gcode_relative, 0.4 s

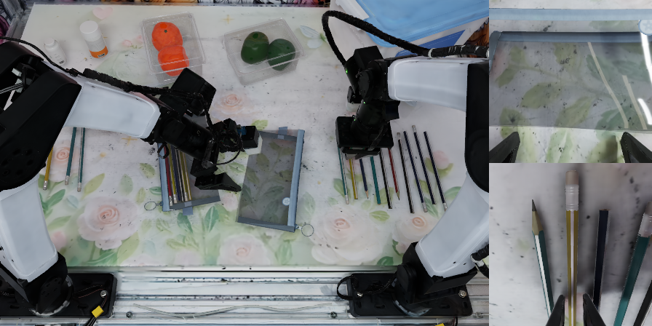R 284 -248 17, 2 0 -100, -3 -100 0, 16. L 248 -8 22, -9 -69 -72, -99 15 -2, 89. Camera -119 -8 704, 48 -2 -88, 0 -100 2

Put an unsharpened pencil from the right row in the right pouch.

T1 G91 G1 X-0.2 Y1.0 Z-0.3 A0.0 B0.0 C0.0 S16.0
T2 G91 G1 X-0.1 Y1.4 Z-1.0 A0.3 B-0.2 C0.2 S90.1
